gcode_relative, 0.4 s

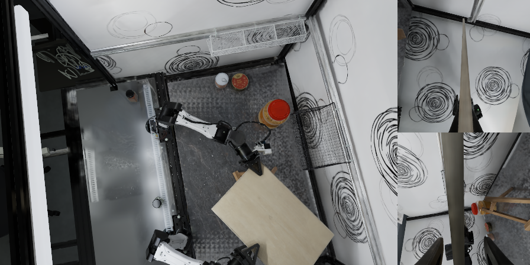R 306 -327 398, 83 51 -22, -21 -8 -98, 45. L 396 -52 360, 38 -92 1, 19 9 98, 8. Camera 139 -16 1537, 3 15 -99, 98 -18 0

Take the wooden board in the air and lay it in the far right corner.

T2 G91 G1 X-1.0 Y0.2 Z0.9 A0.0 B0.0 C0.0 S0.0
